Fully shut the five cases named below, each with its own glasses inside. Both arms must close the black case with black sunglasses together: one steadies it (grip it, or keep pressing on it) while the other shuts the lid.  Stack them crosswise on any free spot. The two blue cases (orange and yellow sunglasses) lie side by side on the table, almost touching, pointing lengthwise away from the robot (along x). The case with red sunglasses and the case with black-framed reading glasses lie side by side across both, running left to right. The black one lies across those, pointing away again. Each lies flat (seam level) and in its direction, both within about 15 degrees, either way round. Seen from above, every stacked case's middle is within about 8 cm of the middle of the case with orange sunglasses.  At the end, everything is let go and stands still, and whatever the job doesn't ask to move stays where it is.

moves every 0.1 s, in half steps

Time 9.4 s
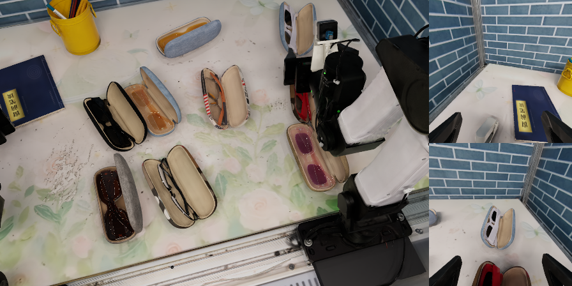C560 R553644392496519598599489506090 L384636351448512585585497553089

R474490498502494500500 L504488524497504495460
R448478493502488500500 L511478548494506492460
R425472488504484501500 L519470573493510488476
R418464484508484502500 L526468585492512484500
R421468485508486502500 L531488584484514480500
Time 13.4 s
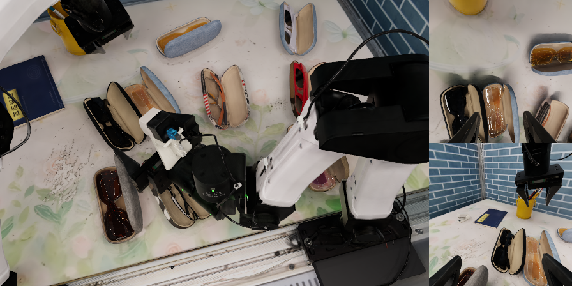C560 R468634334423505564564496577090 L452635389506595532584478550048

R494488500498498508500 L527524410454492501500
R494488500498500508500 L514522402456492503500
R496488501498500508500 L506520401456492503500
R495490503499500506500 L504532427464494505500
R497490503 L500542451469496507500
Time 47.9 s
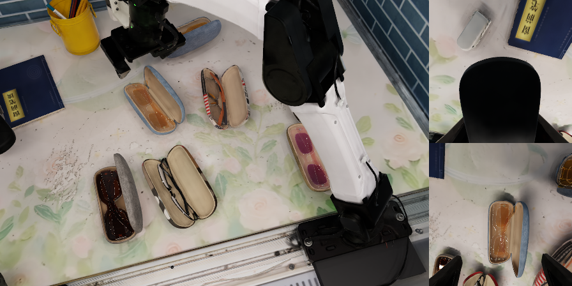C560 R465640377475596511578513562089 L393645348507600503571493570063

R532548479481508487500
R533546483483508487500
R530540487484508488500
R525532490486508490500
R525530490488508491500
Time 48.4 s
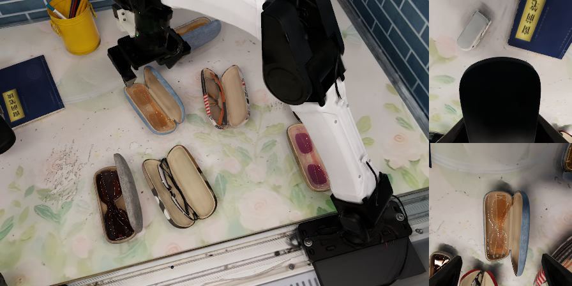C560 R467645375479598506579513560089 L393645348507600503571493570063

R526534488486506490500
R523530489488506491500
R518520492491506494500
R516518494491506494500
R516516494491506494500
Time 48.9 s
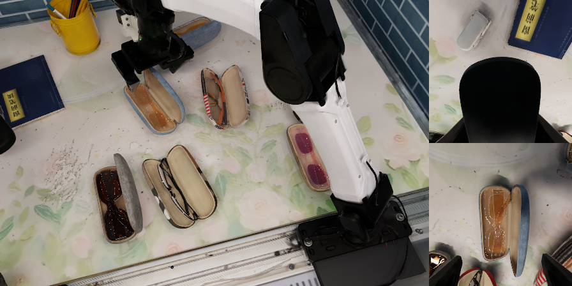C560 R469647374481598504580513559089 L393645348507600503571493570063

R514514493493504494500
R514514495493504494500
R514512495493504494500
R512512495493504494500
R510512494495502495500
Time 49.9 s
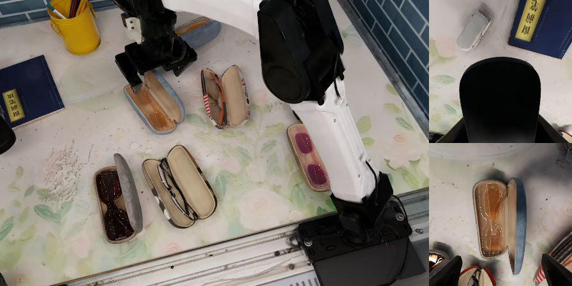C560 R471649374483599501581513556089 L393645348507600503571493570063

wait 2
R501502502496498507500
R505506505490498514500
R503514511483498527500
R500510518480496538500
R482522516486494540500
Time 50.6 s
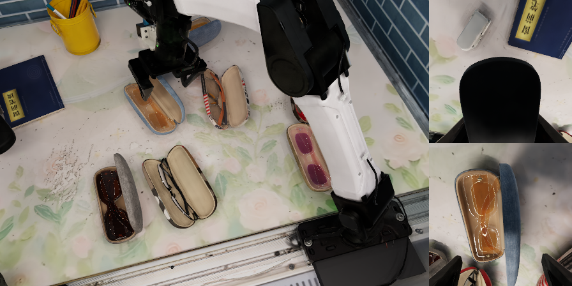C560 R475657374477597489582525551089 L393645348507600503571493570063

R463528509492492539500
R455510505500492533500
R450514502504492526500
R452518504506492518500
R457530500505494514500
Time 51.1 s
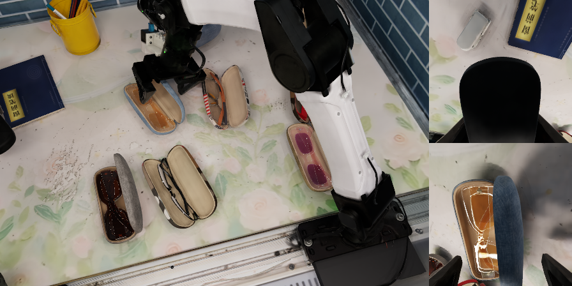C560 R471664375465593486578537550089 L393645348507600503571493570063

R464532495504494509500
R466520489502496507500
R463502491504496507500
R465492491504498507500
R470494495511498499500
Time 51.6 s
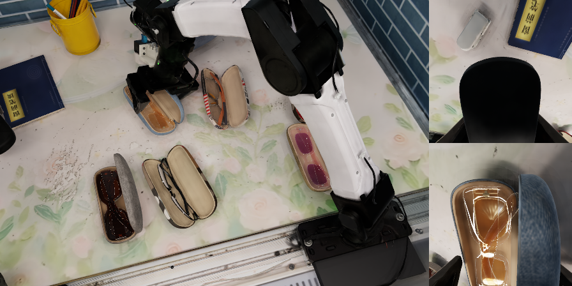C560 R468668373465593485577537552089 L393645348507600503571493570063

R477498501516498487500
R484502506521498481500
R487502511525500475500
R493502511527500474500
R495502511528502472500
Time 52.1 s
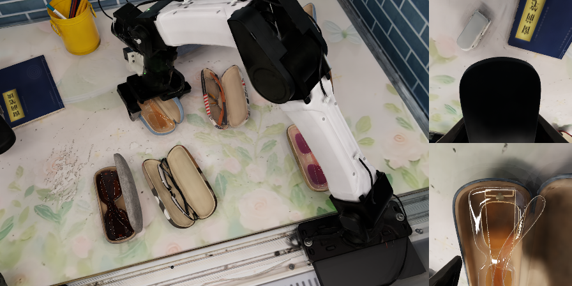C560 R465671371478597494580522557089 L393645348507600503571493570063

R497498512521502481500
R497494512516502487500
R495490511510502494500
R493490511509500498500
R491488510508500500500
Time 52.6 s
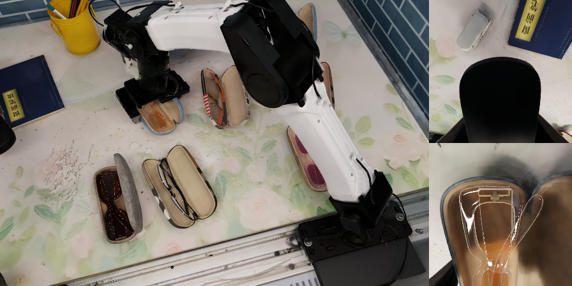C560 R466672372485599499581513557089 L393645348507600503571493570063

R490488508508500502500
R490488508506500501500
R490488506
R492490506
hold
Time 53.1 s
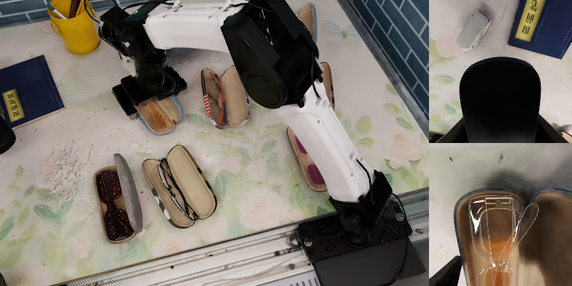C560 R465670373485599502581511557089 L393645348507600503571493570063

hold
hold
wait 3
R500502498500500500460
R500502498500500502460
R500504498498500501472
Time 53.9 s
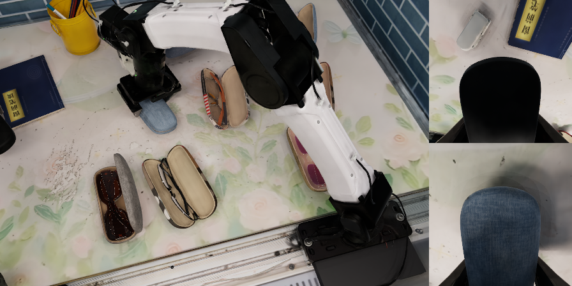C560 R464669373484599502581511557063 L393645348507600503571493570063

R505506497498500500483
R504506499498500500483
R504506499498500500483
R502504499
R502504499
R502504499
R502504499
R502504499
R502504499
R502504499
R501504496
R505484497500502498490
R507464498501504496490
R521458499503518488490
R530452503506530485490
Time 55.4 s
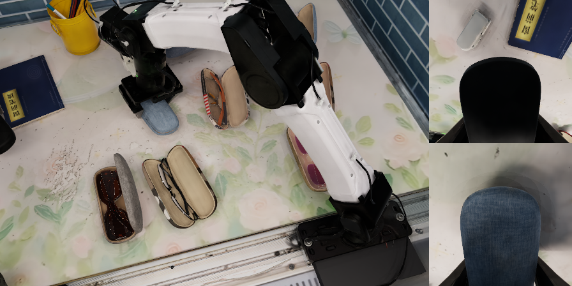C560 R466669372488599501583509554063 L393645348507600503571493570063

R535448509511538480490
R534444511515542479490
R534444513519544480490
R536448511521544481490
R528468511518534484490
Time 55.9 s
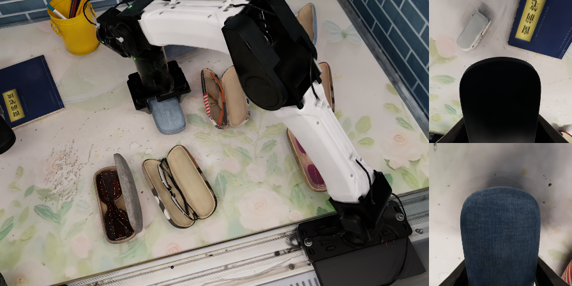C560 R473667372503600507594495533063 L393645348507600503571493570063

R518478511516522492490
R507486512515514498490
R504494509513508497490
R500492508511506499490
R495492511512504501490
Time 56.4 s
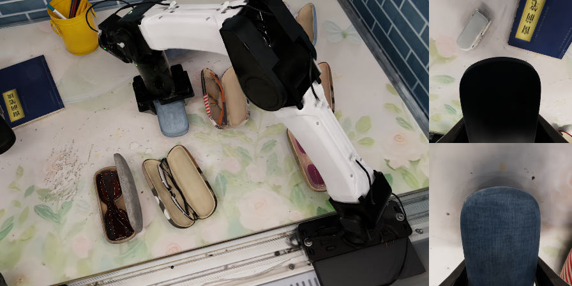C560 R476669372507599509596490525063 L393645348507600503571493570063

R498496510510504500490
R500500508511502499490
R498494510511502499490
R498492508508502500490
R500492508506502500490
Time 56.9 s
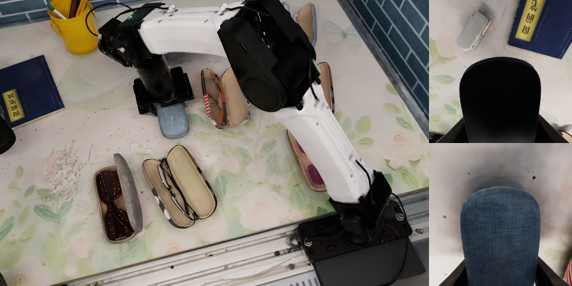C560 R476670372508599511596489524063 L393645348507600503571493570063

R500492506
R500492506
R500492506
R500492506
R500492506
R500492506
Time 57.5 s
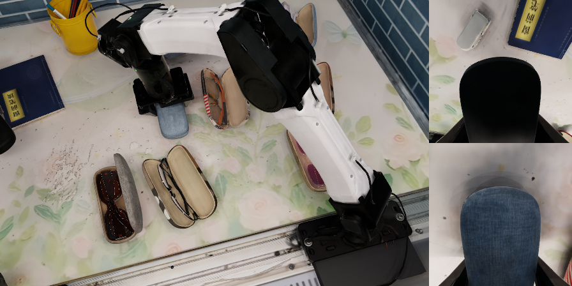C560 R476670372509599512596489524063 L393645348507600503571493570063

R500490506
R499490504
R499490504
R497492503
R497492503
R497492503
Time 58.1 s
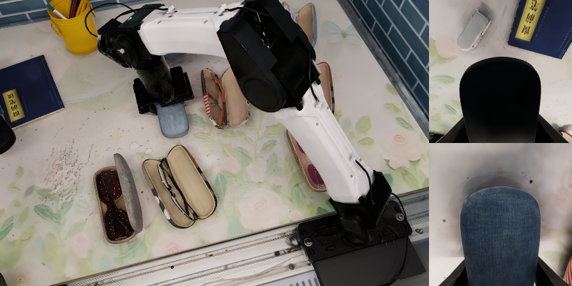C560 R476670373509599514596488524063 L393645348507600503571493570063

R498492501
R496492501
R496492501
R496492501
R496492501
R496494501
R498494500
hold
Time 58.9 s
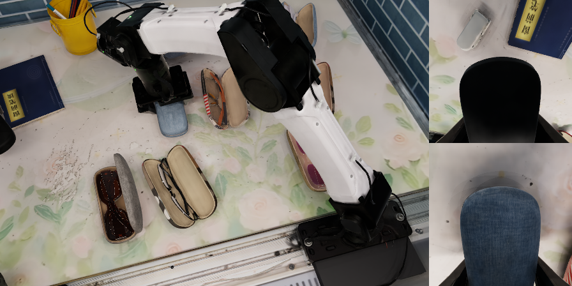C560 R475670373508599514596488524063 L393645348507600503571493570063

hold
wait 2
R500498498500500500527
R500498500500500502527
R500498500500500502520
hold
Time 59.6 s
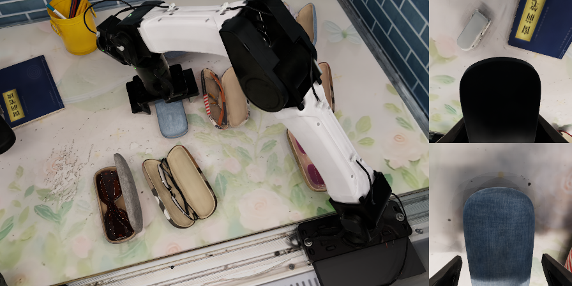C560 R475669373508599514597489523089 L393645348507600503571493570063

R499506498
R501508496
R500508498
R500508498
R499494498
R499480496
R499462498
R498448500
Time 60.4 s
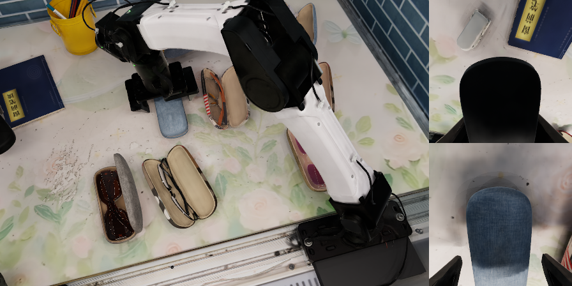C560 R475666374507599514597489524089 L393645348507600503571493570063

R495432505502502500500
R492422508501504502500
R498424524502520509500
R505434538501532513500
R519460542497544512500
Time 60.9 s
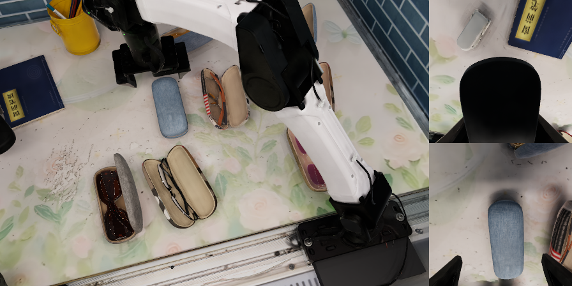C560 R471650378500598518599498516089 L393645348507600503571493570063

R529476548495550511500
R533496549491552510500
R530510545489552510500
R528520544489552510500
R528526544489552510500
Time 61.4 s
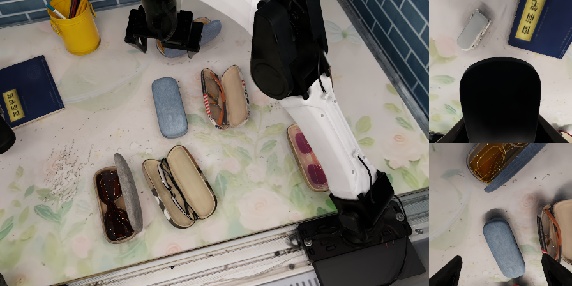C560 R477642389494598518598509484089 L393645348507600503571493570063

R528530544489552510500
R529528548491552512500
R529528548491554512500
R529530550490554514500
R528530552490554514500
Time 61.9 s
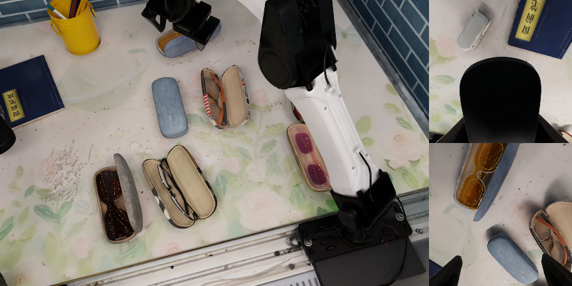C560 R484642398491598518586517453089 L393645348507600503571493570063

R531534551490552514500
R529536548490550514500
R526538544491546512500
R520540536493538511500
R514544528492530508500
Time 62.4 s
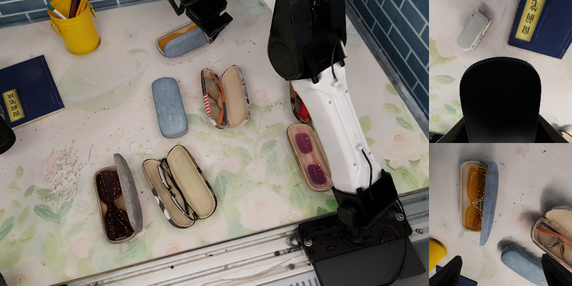C560 R490642406486597519568523430089 L393645348507600503571493570063

R511550523493524504500
R510548517493520504500
R511550515491518502500
R513548514491516502500
R512540517495516503500
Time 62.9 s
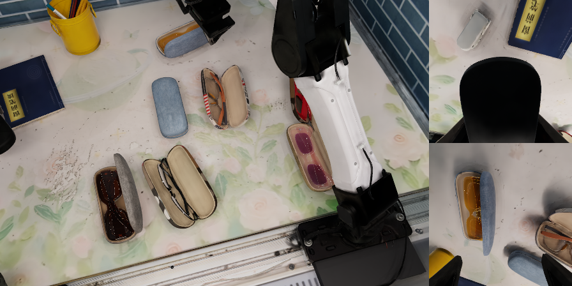C560 R492645409485597519558525423089 L393645348507600503571493570063

R513542516496516501500
R510538511494512500500
R504528509496508499500
R502524507
R503524505
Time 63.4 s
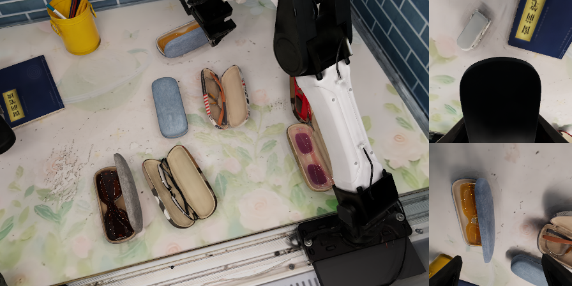C560 R493647410485597519554524419089 L393645348507600503571493570063

R503524505
R503526505
R503524505
R503524505
R501522502
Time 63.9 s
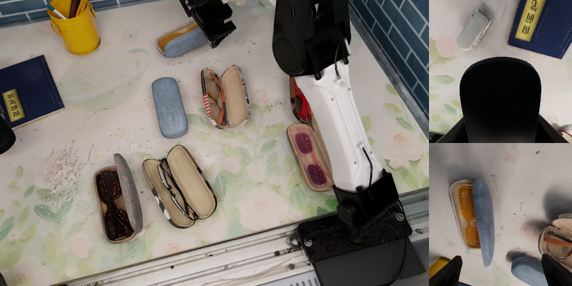C560 R494649410486597518553523419089 L393645348507600503571493570063

R502510500
R500500500
R500494502
R500494500
R500494500
R500494500
R500494500
R500494500
R500494500
R500496500
R500494500
R500494500
R500496500
hold
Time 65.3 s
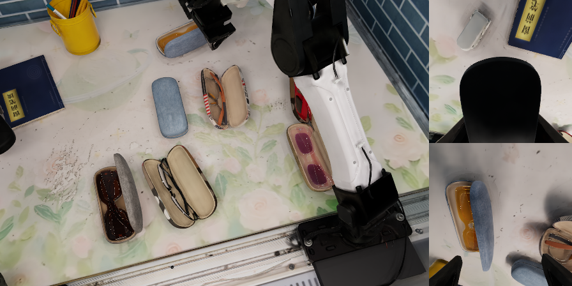C560 R494650411486597518553523419089 L393645348507600503571493570063

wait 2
R497508497503500495500
R492518498507502487500
R488538499513502481500
R484554500514504477500
R482558498512502478500
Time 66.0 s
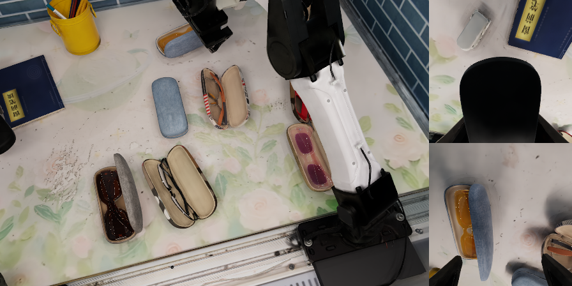C560 R492653410494597524554523419089 L393645348507600503571493570063

R490554506508502483500
R500558510505504489500
R506564510500504490500
R505562505498502491500
R505556505498502493500
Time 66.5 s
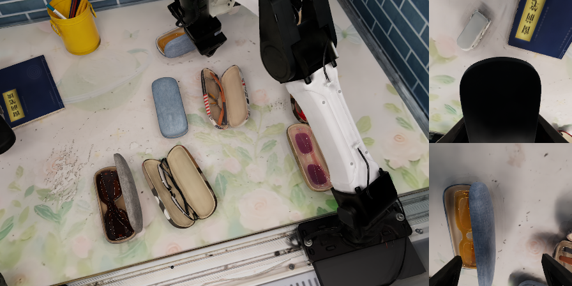C560 R491657412498596528554525420089 L393645348507600503571493570063

R505554503497500495500
R503550503497500495500
R502544499497500495500
R502538499497500495500
R505536495495500495500
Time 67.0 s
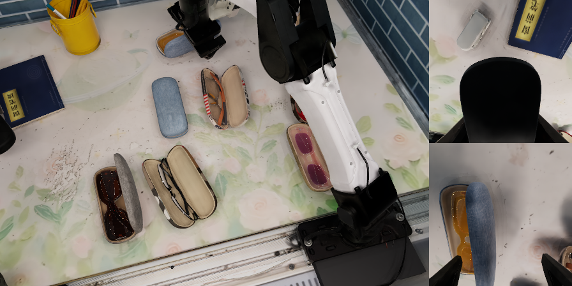C560 R491659413498596529554525420089 L393645348507600503571493570063

R508536492495500495500
R509538490495500495500
R509536488495500495500
R506526491
R503518495
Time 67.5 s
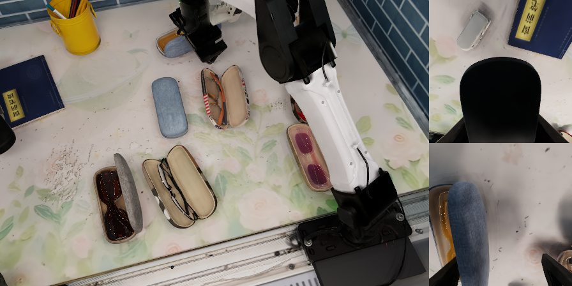C560 R492662411499596527555523419089 L393645348507600503571493570063

R503514497
R503514497
R503512497
R503512497
R503510497
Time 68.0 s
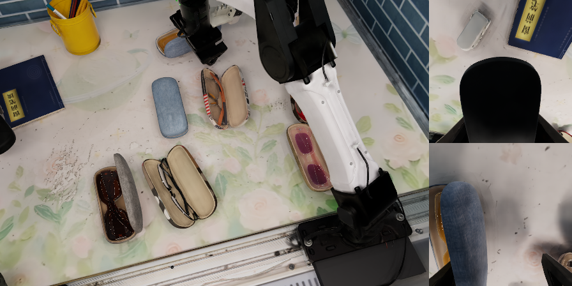C560 R492664411500596526555522419089 L393645348507600503571493570063

R502506499
hold
hold
hold
hold
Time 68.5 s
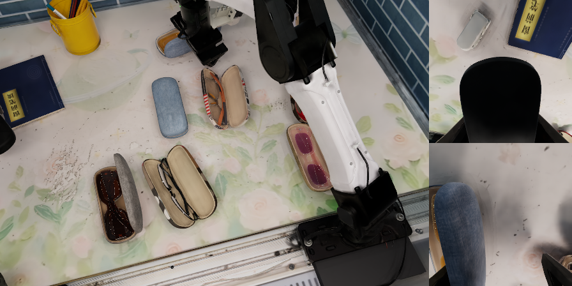C560 R492664411500596527555522419089 L393645348507600503571493570063

R500498500500500500460
R500498500500500500460
R500498500500500500460
R500498500500500500460
R500498500500500500460
